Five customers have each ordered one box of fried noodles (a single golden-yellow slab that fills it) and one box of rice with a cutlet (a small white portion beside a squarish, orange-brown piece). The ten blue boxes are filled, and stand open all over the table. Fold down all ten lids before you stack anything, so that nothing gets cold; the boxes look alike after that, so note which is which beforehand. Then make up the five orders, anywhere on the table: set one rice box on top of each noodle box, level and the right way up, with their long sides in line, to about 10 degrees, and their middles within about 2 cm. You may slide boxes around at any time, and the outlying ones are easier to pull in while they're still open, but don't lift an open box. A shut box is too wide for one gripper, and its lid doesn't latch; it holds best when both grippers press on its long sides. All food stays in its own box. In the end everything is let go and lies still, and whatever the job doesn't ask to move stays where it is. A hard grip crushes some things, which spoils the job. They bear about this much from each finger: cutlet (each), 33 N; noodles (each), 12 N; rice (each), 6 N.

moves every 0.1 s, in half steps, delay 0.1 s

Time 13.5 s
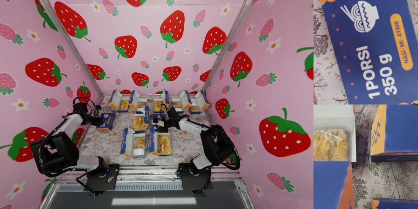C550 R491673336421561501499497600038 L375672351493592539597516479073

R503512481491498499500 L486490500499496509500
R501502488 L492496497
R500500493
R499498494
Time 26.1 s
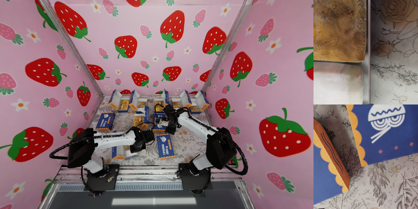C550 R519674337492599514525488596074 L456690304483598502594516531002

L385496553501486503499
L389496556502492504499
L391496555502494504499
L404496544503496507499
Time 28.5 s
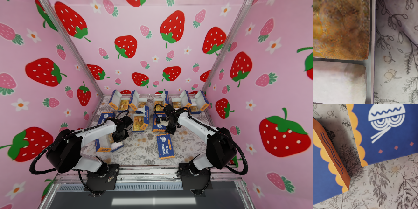C550 R519674337492599514525488596074 L425689319480598499585518550027

L504484486492502497534
L501454484489508495527
L500424486489514491511
L489390491492526483500
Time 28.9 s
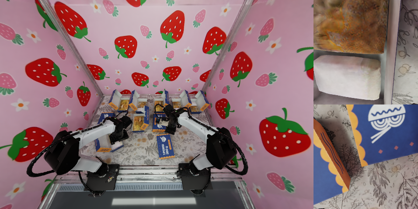C550 R519674337492599514525488596074 L422685317477597497585522548073

L480372487494534477500
L467366488504540472500
L464366488511546469500
L443396498514536471500
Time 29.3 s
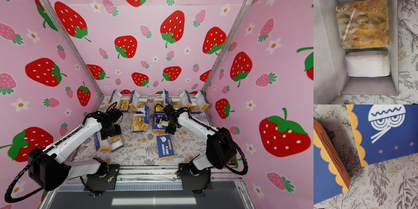C550 R519674337492599514525488596074 L415663318484599506591512539073

L427422512515528477500
L400462520509516482500
L386484527509510487500
L376496521512508489500
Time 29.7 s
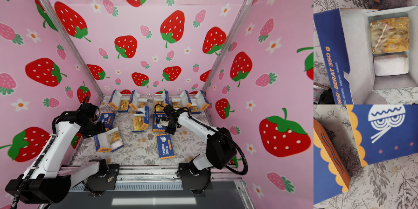C550 R519674337492599514525488596074 L396651316489599512591505541073

L371500520517510492500
L385516525523514498500
L397530532525518502500
L436562542525520502500
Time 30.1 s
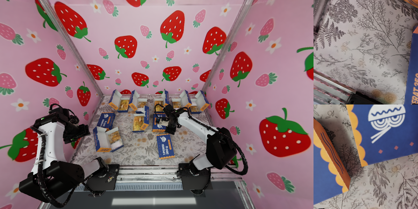C550 R519674337492599514525488596074 L374652311488599510587506550073

L465590546523518498500
L499586552519520493500
L515566560521520494500
L538528583522528496500
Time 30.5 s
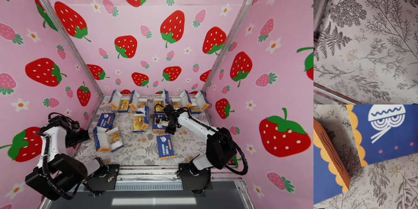C550 R519674337492599514525488596074 L369665309490599509589505545073

L561510596521534494500
L582500612522542493500
L592504619522542493500
L595520621520540492500
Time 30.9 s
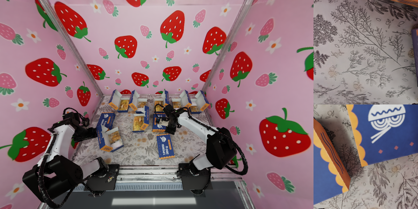C550 R519674337492599514525488596074 L379668318491599513596505526073

L595534618518538491500
L581534599515530488500
L569532577513524487500
L549514556512514486500
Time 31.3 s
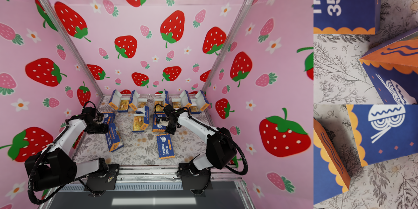C550 R519674337492599514525488596074 L392673330495599515600504504073

L538500544511508488500
L526498537511504488500
L524496535511504488500
L522496536511502488500
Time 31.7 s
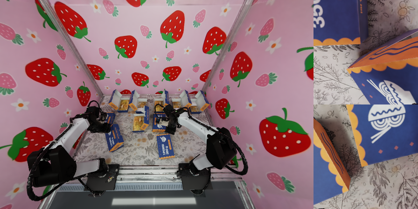C550 R519674337492599514525488596074 L395674331496599516600504500073

L522496536511502488500
L522496536511504488500
L522496536511504488500
L519496532509504489500
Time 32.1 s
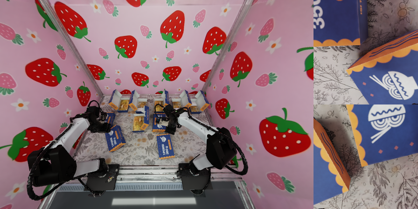C550 R519674337492599514525488596074 L395674333496599516600504500073

L517496525509502489500
L512498515507502493500
L507498507
hold
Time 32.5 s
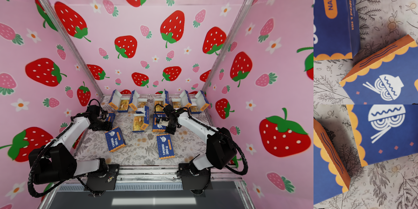C550 R519674337492599514525488596074 L397673336500598520600500499073

hold
hold
hold
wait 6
L516498498499514497462
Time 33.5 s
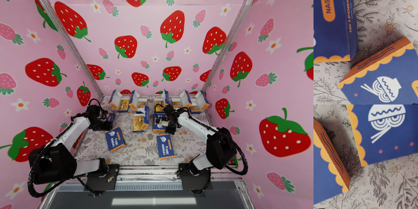C550 R519674337492599514525488596074 L397673336501598521600499499073

L533496498502528494462
L570486499507556486480
L599478499512576479500
L623468500517594475500
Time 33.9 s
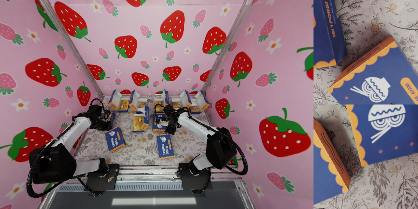C550 R519674337492599514525488596074 L405672337510597522598495479037

L633464499520600473500
L636460501526604472500
L636456504530604469500
L637454507531604468500
